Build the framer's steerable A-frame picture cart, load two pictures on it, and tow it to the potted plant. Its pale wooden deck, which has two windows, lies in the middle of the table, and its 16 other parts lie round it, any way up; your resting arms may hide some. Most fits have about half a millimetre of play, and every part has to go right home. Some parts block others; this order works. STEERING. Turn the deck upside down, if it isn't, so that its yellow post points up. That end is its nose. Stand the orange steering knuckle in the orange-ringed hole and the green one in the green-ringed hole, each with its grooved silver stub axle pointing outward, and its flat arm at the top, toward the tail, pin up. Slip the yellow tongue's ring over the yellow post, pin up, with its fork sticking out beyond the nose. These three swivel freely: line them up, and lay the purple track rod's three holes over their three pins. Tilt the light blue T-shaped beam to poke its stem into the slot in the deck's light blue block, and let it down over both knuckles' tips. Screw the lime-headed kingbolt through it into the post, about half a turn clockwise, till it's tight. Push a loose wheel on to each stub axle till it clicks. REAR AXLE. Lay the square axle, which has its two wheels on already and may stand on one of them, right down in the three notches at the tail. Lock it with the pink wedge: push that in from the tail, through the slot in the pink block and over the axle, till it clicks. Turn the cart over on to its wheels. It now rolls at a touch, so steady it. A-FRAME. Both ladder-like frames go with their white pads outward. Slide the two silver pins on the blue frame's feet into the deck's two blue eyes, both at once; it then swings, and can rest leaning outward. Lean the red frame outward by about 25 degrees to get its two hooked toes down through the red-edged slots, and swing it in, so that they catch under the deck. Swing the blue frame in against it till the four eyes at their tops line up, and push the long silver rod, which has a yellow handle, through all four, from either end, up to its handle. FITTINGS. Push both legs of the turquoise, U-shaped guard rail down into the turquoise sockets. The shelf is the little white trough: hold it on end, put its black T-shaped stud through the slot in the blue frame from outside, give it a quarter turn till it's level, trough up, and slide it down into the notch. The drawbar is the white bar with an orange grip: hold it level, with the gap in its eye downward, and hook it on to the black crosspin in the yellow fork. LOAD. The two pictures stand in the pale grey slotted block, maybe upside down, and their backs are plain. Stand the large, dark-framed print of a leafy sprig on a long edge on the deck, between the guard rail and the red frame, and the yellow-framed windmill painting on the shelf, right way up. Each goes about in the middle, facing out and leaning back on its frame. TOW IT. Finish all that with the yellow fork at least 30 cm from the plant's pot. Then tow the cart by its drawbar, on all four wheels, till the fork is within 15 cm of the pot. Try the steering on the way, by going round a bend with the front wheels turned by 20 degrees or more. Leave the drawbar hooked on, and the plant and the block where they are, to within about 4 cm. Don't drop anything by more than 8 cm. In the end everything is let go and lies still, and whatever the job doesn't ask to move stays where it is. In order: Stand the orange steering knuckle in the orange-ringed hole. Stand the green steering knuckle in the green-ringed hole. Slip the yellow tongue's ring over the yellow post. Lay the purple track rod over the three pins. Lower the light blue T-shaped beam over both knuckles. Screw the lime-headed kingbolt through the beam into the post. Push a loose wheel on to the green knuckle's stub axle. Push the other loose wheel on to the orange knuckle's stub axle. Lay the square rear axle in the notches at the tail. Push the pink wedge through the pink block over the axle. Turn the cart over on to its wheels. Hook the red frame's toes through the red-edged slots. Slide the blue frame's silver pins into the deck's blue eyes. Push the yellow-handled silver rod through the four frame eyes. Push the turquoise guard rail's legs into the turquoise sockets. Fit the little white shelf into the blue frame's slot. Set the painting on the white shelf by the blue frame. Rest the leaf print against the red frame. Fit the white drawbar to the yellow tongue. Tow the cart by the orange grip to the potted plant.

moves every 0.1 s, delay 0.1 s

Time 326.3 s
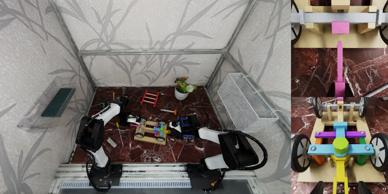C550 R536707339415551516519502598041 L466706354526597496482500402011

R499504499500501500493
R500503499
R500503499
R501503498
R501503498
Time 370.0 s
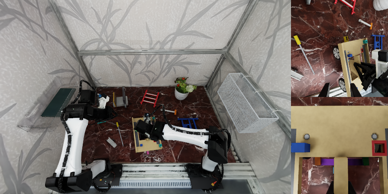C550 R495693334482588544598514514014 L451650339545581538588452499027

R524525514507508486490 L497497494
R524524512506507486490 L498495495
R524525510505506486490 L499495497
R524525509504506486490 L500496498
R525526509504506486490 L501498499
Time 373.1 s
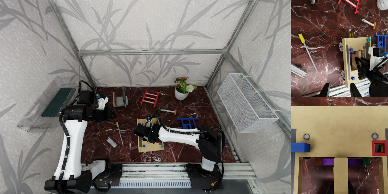C550 R501702338495586551600501507014 L450650337542582539589455500027

R497511502
R497511501
R498510501
R498509501
R498509501
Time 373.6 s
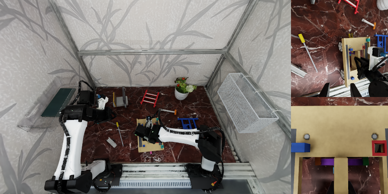C550 R501702338495586551600502508014 L450649337542582539589455500027

R498509501
R498509501
R498508501
R499508501
R500508500
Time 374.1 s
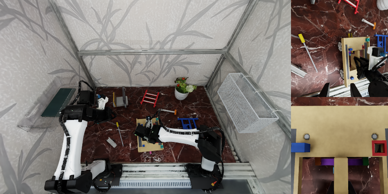C550 R500703338494586551600503507014 L450649337542582539589455500027

R501506500
R501503499
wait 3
R500502500
R500504500
R500504500500501500516
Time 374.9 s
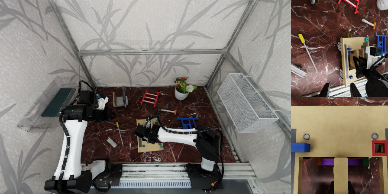C550 R501704338495586551600502507014 L450649337542582539589455500027

R500504500500500500516
R501504500500500500513
R504506497
R507507496498500496500
R507507496497500496500
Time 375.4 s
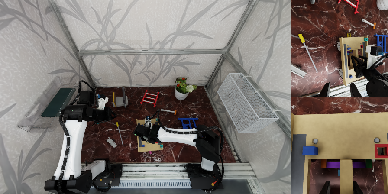C550 R499703339492585553600505507028 L450649337542582539589455500027

R507507496497500496500
R506507496497500496500
R506498491498499497500
R505489487499498498500
R503480483500498500500
R501471482502498502500
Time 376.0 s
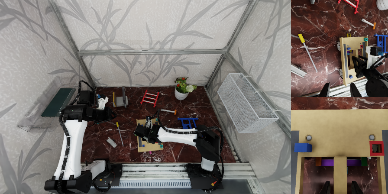C550 R501704338495586551600501507028 L450649337542582539589455500027

R500460481503498503500
R500454483503498503500
R502452513504490504500
R504453541505481505500
R505463565506472505500
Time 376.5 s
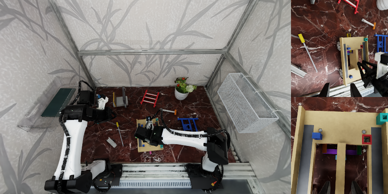C550 R503691337491585553599502515028 L450649337542582539589455500027

R501474575507465506500
R493488573507458506500
R486495570508453506500
R481501571509451507500
R477506572510451508500
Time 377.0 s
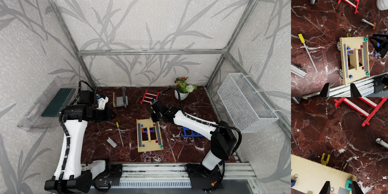C550 R512690369472583548589504546028 L450649337542582539589455500027

R475506573511451510500
R476505572512452511500
R477509569513454512500
R480515565512455511500
R482524556510458510500
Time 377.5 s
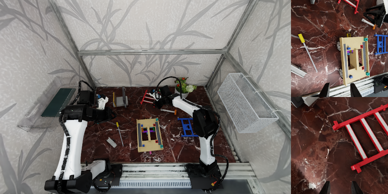C550 R512700402447577536560504580028 L450649337542582539589455500027

R485531549508460509500
R487521522505470507500
R487508499502478506500
R488495484499486505500
R484485489501489507500
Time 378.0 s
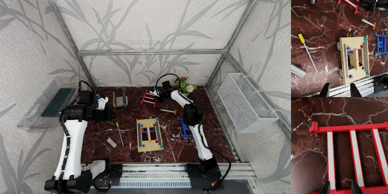C550 R514712417438574524537501593028 L450649337542582539589455500027

R484485493502492507500
R485486495502493507500
R487488496501495506500
R490490497501496504500
R494494499501498502500
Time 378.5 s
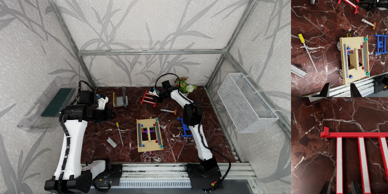C550 R511709415433571520531502595028 L450649337542582539589455500027

R498500499
R501503499
R502503500
R502503500
R502503500
R502503500
R502503500
R502503500
R502503500
R502503500
R501502500
hold
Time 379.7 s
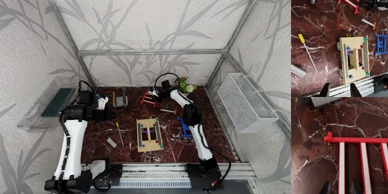C550 R509708414431570519529502596028 L450649337542582539589454500027

hold
hold
hold
hold
R495508503500501500500
R491516504499501500500
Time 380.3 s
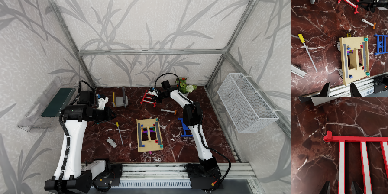C550 R510709414432570520529502596028 L450649337542582539589454500027

R491517504
R489522504498501499500
R489519504
R489515506
R489511506499501500500
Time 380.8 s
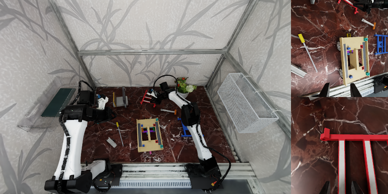C550 R507715415433572519530503595028 L450649337542582539589454500027

R491509506
R492509504
R493511500
R493511500
R492511500
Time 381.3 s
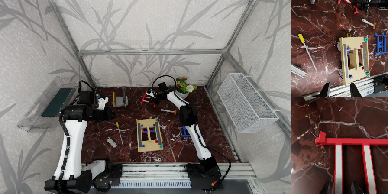C550 R505717417433571520531502595028 L450649337542582539589454500027

R493510500
R495508500
R496507499
R497505499
R497505499
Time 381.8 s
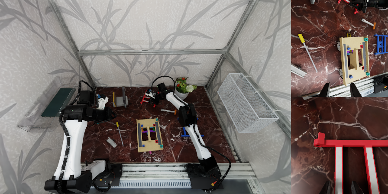C550 R503718418433571520531502595028 L450649337542582539589455500027

R497505499
R497505499
R498505498
R499505498
R500503499
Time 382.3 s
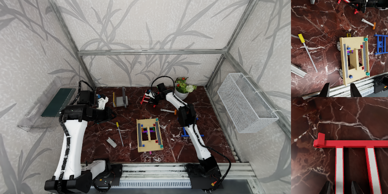C550 R503719417433571519531503595028 L450649337542582539589455500027

hold
hold
hold
hold
R500499501501501500491
R500499501501501500491
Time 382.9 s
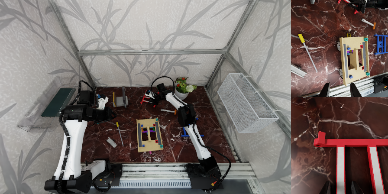C550 R503720417433572519531504595025 L450649337542582539589455500027

R500499501501500500484
R500499500500500500486
R500499500500500500489
R500499500500500500491
R500499499500500500495
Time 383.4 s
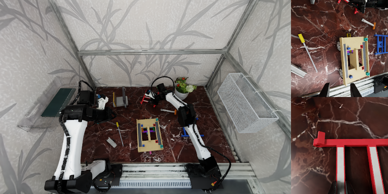C550 R503720417433572519531504595011 L450649337542582539589455500027

R500499500500500500495
R500499500500500500495
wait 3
R500482499499501501490
R500466498498502502490
R502448493488511507490
R504432489480520513490
R505419484473526518490 L522507516506507494500
R506412481470529522490 L543513532511513488500
R506412479468530524490 L561520546516517483500
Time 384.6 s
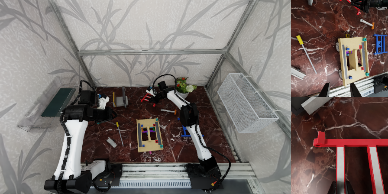C550 R504708413432571517548526584011 L453651339545580539588453495027

R507420476466530524490 L565517555519517480500
R510427475464530524490 L567512561523517478500
R511430474463529524490 L568507564525517476500
R511432471462527524490 L569505563526518476500
R511432469463526524490 L570502561527518475500
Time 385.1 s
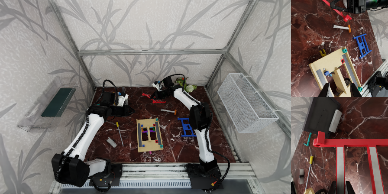C550 R507685401423562515562568539011 L478664356570561536571438466027

R512434465462524523490 L568500558527518476500
R512436462461523523490 L566498554527519476500
R513440460460522523490 L545491537522513482500
R514445458459521522490 L524482520516507487500
R514450458460519521490 L509470509514503491500
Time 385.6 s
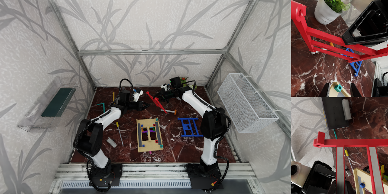C550 R512668386415550513547586479011 L501675375588537529547434442027

R514454459461517520490 L504472505510502493500
R509464473474512515490 L502480503507501495500
R505473487486507510490 L501483502505500496500
R502481498495503507490 L500487502504500498500
R502488500499501505490 L500490501
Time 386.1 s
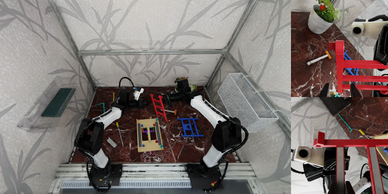C550 R515657375410541512526575439011 L503669377591529530541437435027

R502489500501500504490 L499493500
R503489500503500503490 L499496499
R503489500503499503490
R502491499503499502490 L500502500
R501493499503499501490 L500503500
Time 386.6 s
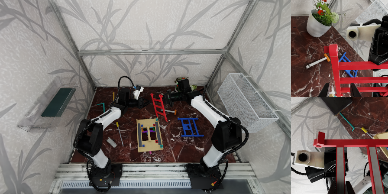C550 R516656375409539513524575438011 L503667377591527530541438433027

R500495499 L500503500
R500498499 L500503500
L500503500
L499503500
L500503500
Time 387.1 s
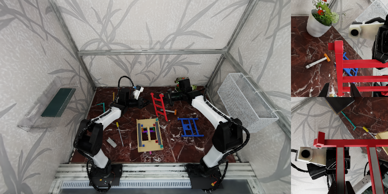C550 R516655375408538513523576440011 L503667377591527530541438433027

L500503500
L500502500
L499502501
L500502501
hold
L506503502
L511504504
L514505506
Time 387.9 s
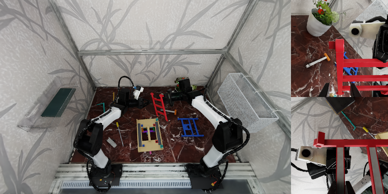C550 R516655375408538513523577440011 L504667377591527530541438433027

L515507507
L511508508
L510507508
L510506508
L510505508
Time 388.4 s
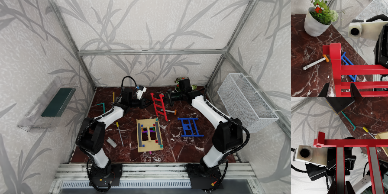C550 R516655375408538513523577440011 L508668378591528529540438433027

L509506507
L507505508
L506505507
L504504506
L503504505
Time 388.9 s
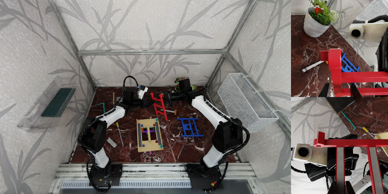C550 R516655375408538513524577440011 L510669379591528529541438433027

L503504505
L503504505
L503504504
L501502502
hold
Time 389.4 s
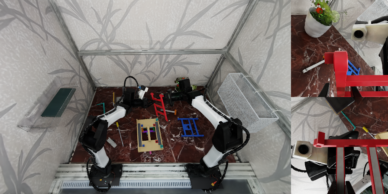C550 R516655374408538513524577440011 L511670380591528530541437434027

hold
hold
hold
hold
L500500500499500500491
L500500500499500500491
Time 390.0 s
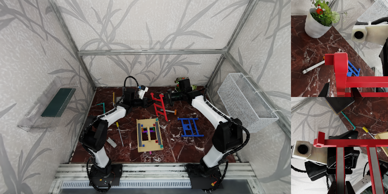C550 R516655375408538513524577440011 L511669380591528530541438434023

L500500500499500500484
L500501500500500500487
L500501499500500500490
L500501500500500500491
L500501500500500500495
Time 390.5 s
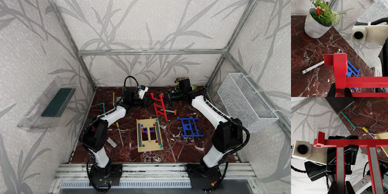C550 R516655375408538513524577440011 L511669380591528530541437434009

L500501500500500500495
L500501500500500500495
hold
hold
hold
R499500500
R498500500
R499500500500500500514
R500500500500501500514
R500500501500501500512
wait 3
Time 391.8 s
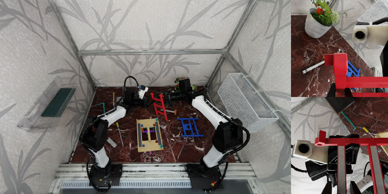C550 R516654375408538513523577440024 L511670380591528531541437434010

hold
hold
R509499499
R518495497
R525492493
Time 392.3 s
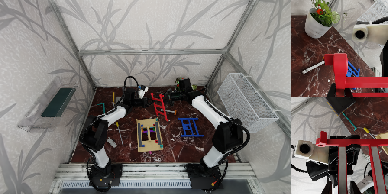C550 R517654375409538514523577440024 L511669380591528531541437434010

R531488491
R536484481499497499500
R539480472499495498500
R538480463498493490500
R534481458497491482500
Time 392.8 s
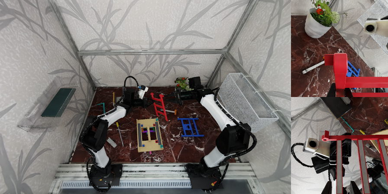C550 R533648372411542518524576440024 L511669380591528531541437434010

R528487454499490475500
R526498453500490470500
R524511454506492466500
R521510454515493464500
R514506453523492463500
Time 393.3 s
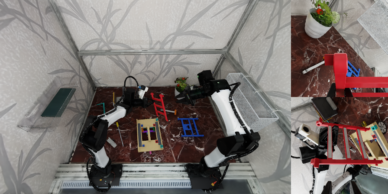C550 R542641359428567518553570453024 L511669380591528531541437434010

R510501456527493462500
R503506463525493461500
R499512471523494459500
R493520479520494458506
R492522483519495458506
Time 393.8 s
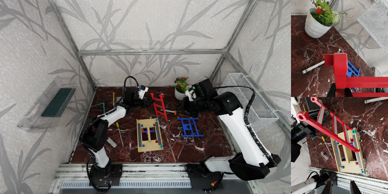C550 R536637338455582535585552490026 L511670380591528531541437434010

R488525484518496460505
R484528484518496461500
R473536482513499467500
R464542480508502473500
R459549480504505479500
